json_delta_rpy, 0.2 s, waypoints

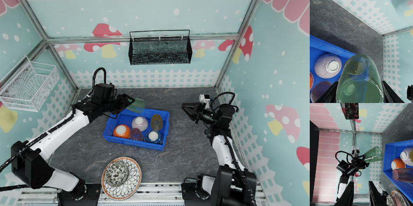R 315 -218 306, 52 85 0, 6 -4 -100, 24. L 375 67 261, 58 -55 -60, 4 -72 70, 64. Camera -129 -76 880, 63 0 -77, -1 -100 -1

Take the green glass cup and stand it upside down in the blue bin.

{"right": {"position": {"x": 1.0, "y": -2.0, "z": -5.7}, "rotation": {"roll": 0.2, "pitch": 1.3, "yaw": -0.4}, "grip": 0.26}, "left": {"position": {"x": 11.1, "y": 50.8, "z": -23.1}, "rotation": {"roll": 23.3, "pitch": 2.3, "yaw": 4.1}, "grip": 0.61}}
